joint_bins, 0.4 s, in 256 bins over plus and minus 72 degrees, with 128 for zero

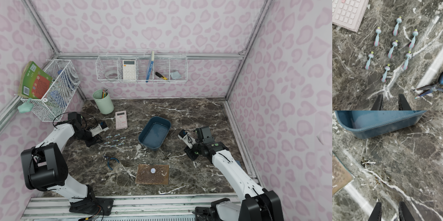R joints 19 73 50 -36 -17 -27, 279 -154 123, 36 44 -82, 77 -64 0, 23. L joints 21 93 64 -51 24 70, 319 350 86, 29 -33 -90, -78 -63 -2, 21. Camera -91 -70 877, 64 5 -76, 7 -100 0

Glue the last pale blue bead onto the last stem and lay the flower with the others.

128 128 128 128 128 128 64 127 106 110 147 123 80 59
